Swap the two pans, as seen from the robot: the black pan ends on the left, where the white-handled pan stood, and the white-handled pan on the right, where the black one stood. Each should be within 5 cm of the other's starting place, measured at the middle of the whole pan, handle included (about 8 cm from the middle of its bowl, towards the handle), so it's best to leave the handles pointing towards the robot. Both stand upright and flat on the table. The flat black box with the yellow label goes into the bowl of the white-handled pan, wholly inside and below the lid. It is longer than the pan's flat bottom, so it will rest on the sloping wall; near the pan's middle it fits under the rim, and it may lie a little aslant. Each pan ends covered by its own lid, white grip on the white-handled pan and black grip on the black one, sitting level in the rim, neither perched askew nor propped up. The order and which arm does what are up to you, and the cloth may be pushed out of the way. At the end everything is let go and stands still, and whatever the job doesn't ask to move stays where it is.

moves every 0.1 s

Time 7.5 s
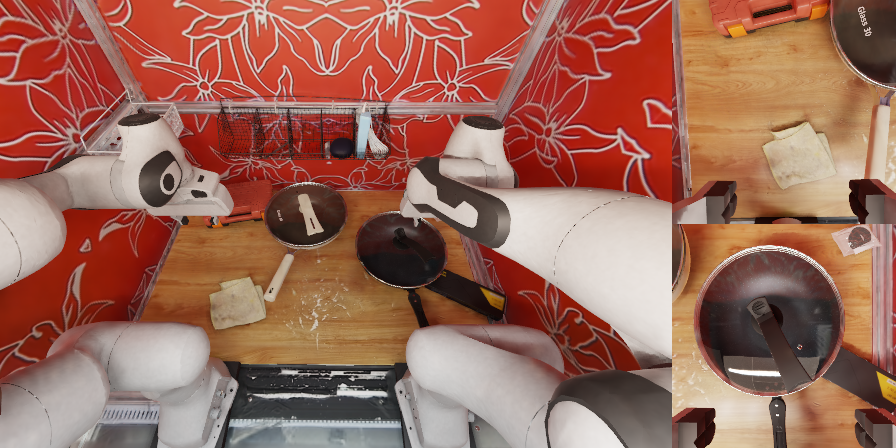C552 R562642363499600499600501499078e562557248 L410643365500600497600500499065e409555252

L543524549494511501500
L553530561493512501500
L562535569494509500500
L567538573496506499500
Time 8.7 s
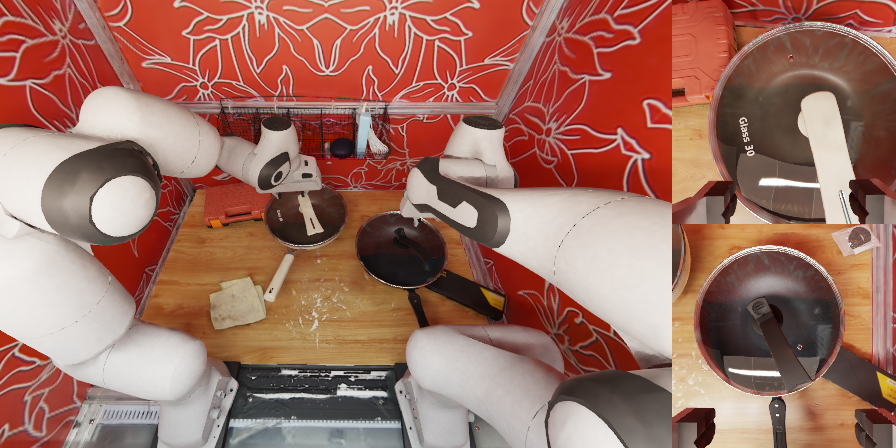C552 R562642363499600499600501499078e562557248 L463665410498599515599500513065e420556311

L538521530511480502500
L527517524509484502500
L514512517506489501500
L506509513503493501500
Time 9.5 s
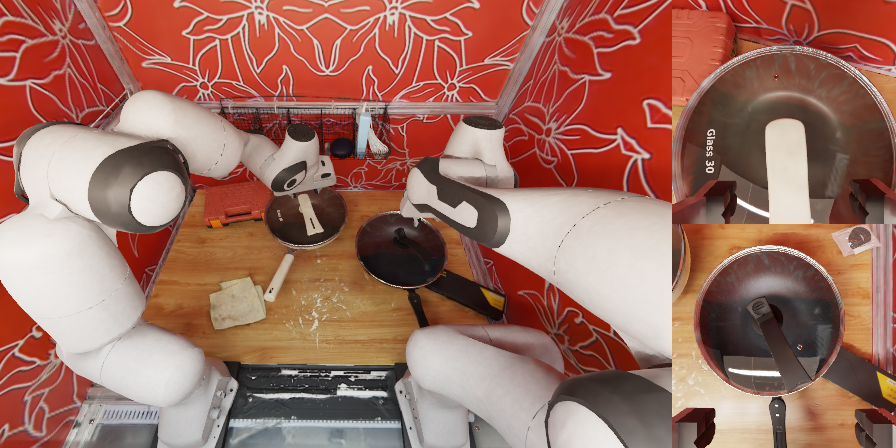C552 R562642363499600499600501499078e562557248 L472669416493597524596500528065e424560317

L502506504
L502505503
L501503502
hold
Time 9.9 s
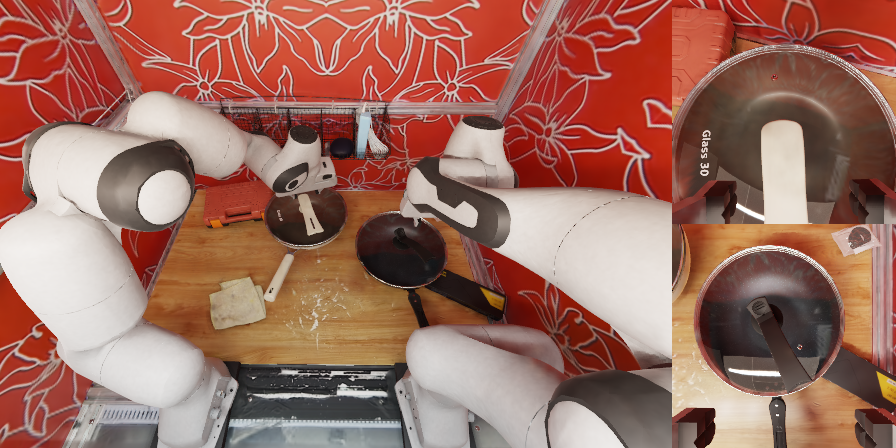C552 R562642363499600499600501499078e562557248 L472670417492597524596500529065e425561319

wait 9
L499505501499500499500
L498511504498500499500
L497523507
L496534509
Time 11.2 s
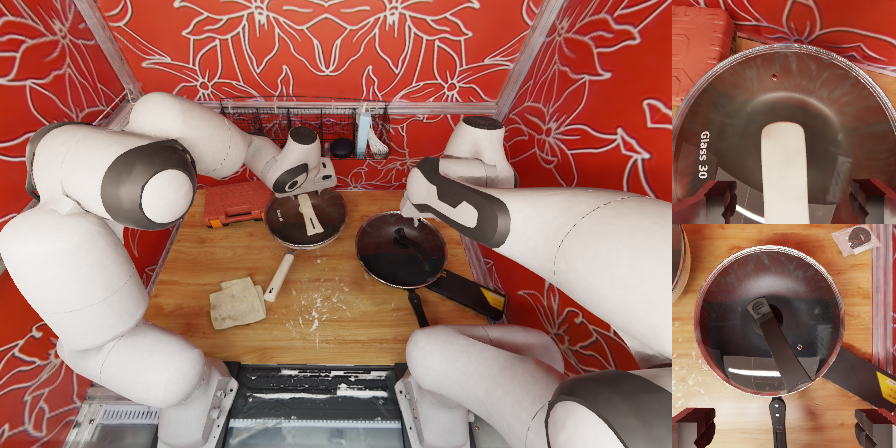C552 R562642363499600499600501499078e562557248 L472672418492597523596500530065e425562320

L497537510
L497537509
L499530509
L500523508
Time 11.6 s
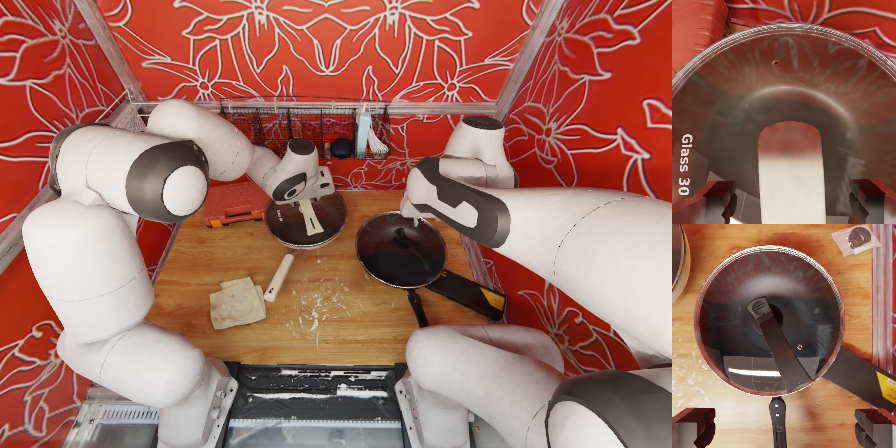C552 R562642363499600499600501499078e562557248 L470682419493597522596500529065e426565325

L500516507
L500513506
L501509505
L501506504
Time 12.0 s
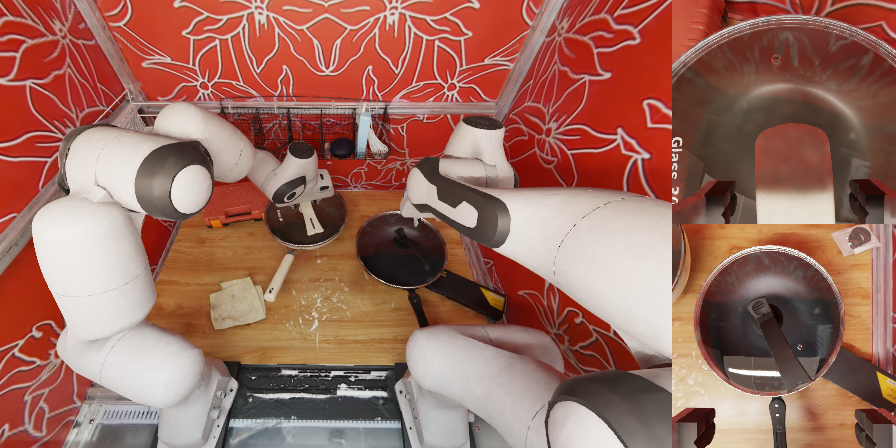C552 R562642363499600499600501499078e562557248 L470685419493597522596500529065e427566327

L502504504
L502504504
L502504504
L502504504
L501504504
L501503503
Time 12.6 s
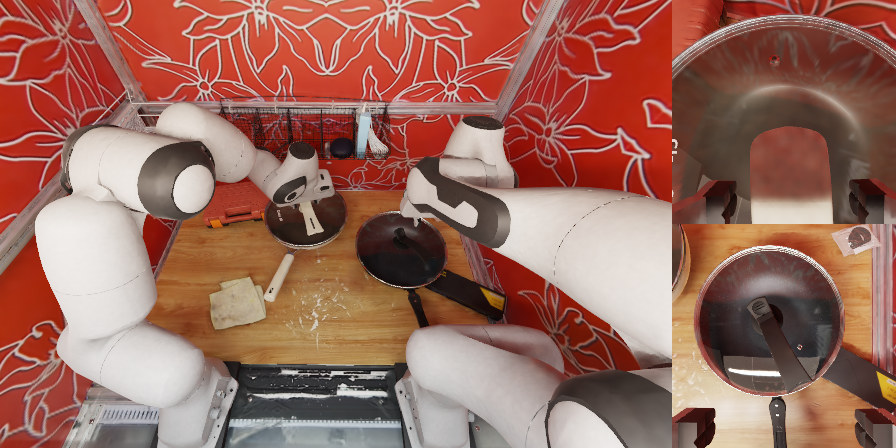C552 R562642363499600499600501499078e562557248 L470686420493597522596500529065e427567328

L501502502
hold
hold
hold
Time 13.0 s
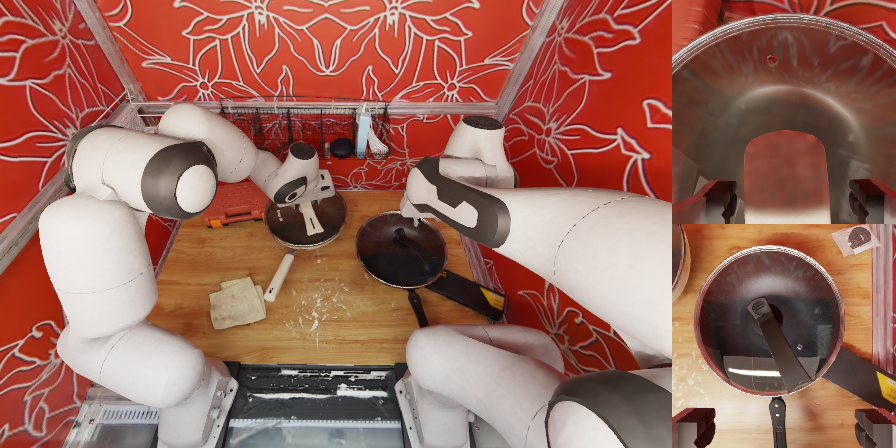C552 R562642363499600499600501499078e562557248 L470686421493597522596500529065e428568329

hold
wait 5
L499499499500500500460
L499499499500500500460
L499499499500500500460
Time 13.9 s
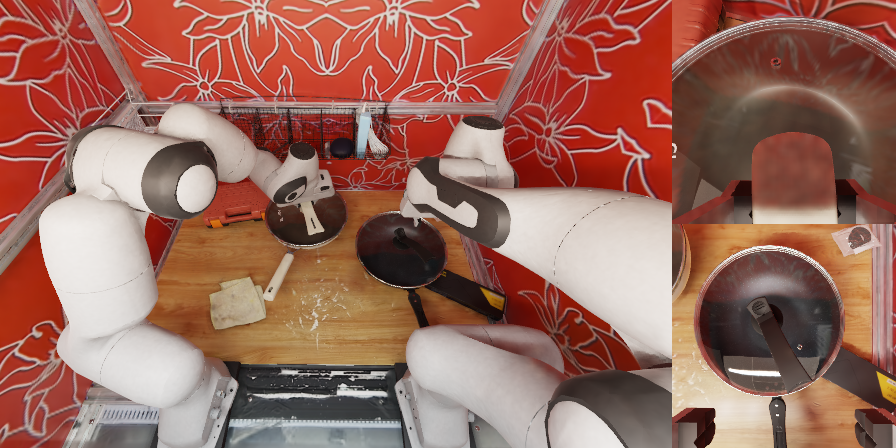C552 R562642363499600499600501499078e562557248 L470686421493597522596500530039e428568329

L501498499500500500462
L501498499500500500462
L501498499500500500462
L501491499
L501483499
L498469495500497500490
